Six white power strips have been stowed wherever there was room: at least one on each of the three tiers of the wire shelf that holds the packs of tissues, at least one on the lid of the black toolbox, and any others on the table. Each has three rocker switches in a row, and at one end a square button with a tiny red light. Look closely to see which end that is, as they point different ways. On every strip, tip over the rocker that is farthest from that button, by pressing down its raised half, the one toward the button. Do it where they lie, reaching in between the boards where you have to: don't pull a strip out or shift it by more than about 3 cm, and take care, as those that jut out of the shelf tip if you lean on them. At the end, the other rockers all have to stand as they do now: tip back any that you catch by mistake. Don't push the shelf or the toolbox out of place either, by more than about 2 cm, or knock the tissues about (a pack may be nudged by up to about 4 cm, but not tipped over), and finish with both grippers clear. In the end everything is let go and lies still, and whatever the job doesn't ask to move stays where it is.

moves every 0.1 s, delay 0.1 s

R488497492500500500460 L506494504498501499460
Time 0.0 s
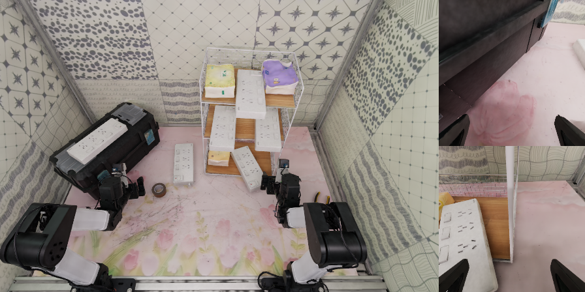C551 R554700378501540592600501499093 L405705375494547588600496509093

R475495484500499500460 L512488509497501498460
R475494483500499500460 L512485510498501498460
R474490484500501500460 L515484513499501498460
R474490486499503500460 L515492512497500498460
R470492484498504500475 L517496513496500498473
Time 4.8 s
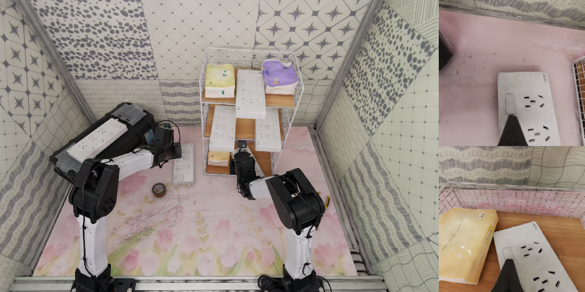C551 R518702404497542591600499504000 L449704415514571569598482498000

R500510508497500500500 L504511506
R500513504496500500500 L502512502
R500515500495500500500 L501514499
R501517498494500500500 L500514499
R501519496496500500500 L500518497
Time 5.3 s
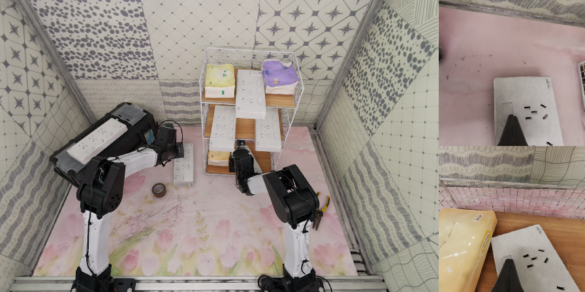C551 R518706406497546589600498505000 L449708417514572568598482499000

R502519495 L499522494
R501515496 L498525493
R502512495 L499524495
R502512494 L499526496
R503512494 L499531494
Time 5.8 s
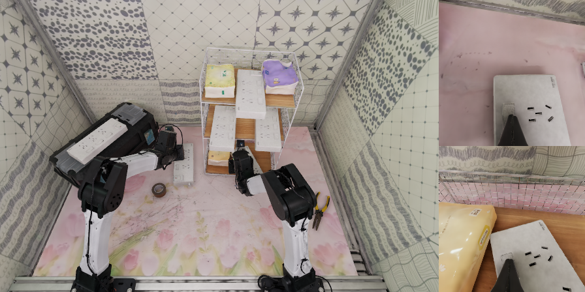C551 R517708406497546589600498505000 L450711418515569571598481498000

R502512493 L498531491496500501500
R502512493 L496531488494500502500
R502512494497501500500 L496516486492500502500
R502512494496501500500 L496501486492500502500
R502511495496500499500 L496491486492500503500
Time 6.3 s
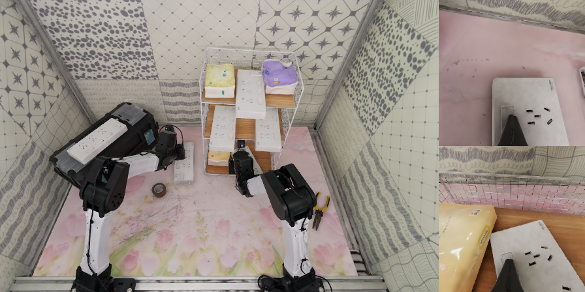C551 R518708406496545589600499505000 L450711419515567573598480498000

R502511495496500499500 L495476486493500502500
R502511495496500499500 L496462486495500502500
R502511495496500499500 L497461490
R502510496496500499500 L489454490
R502510496496500498500 L480454486502499501500
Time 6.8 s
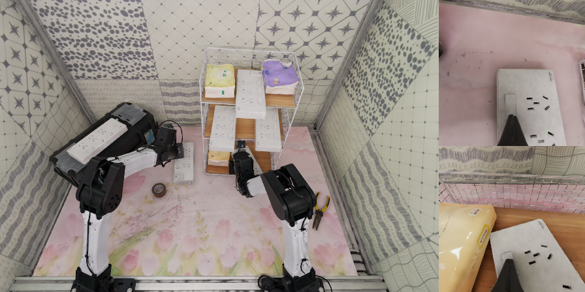C551 R518709406496545589600500504000 L449705416514573567598482499000

R502509496496500498500 L475459484
R501494496500500499500 L463455478501498503500
R501478496503500499500 L451452474501498505500
R501474495504500499500 L449454472500498506500
R500471496505500499500 L455455474501499505500
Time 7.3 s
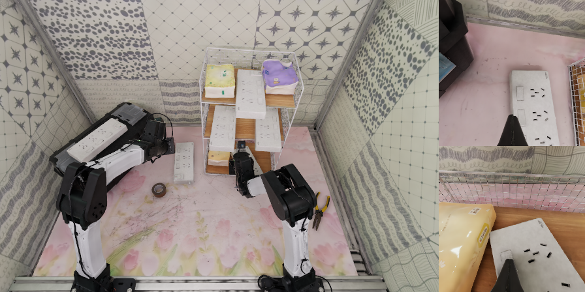C551 R518709404497546589600499504000 L438689409511572569599483502000

R499468499507500500500 L462460476500500505500
R498466502509500500500 L472476479499500505500
R495468497509499498500 L472479478498500505500
R492469493509498496500 L470476477498500505500
R490470488509498495500 L465470474499500505500
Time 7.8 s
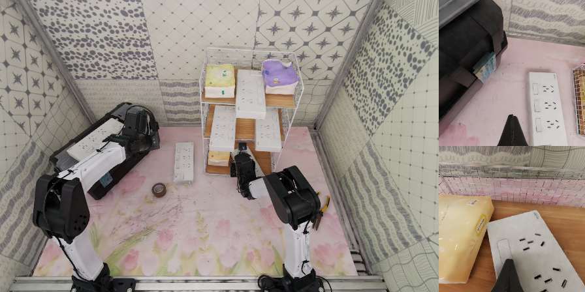C551 R519709401498548588600497504000 L428678404507572569599487504000

R489470491509498496500 L469471478500500504500
R488471488509497495500 L469470479501500504500
R487472485509496494500 L469472478500500504500
R486473479508495493500 L465470477500500504500
R487472485508496494500 L470471481501500504500
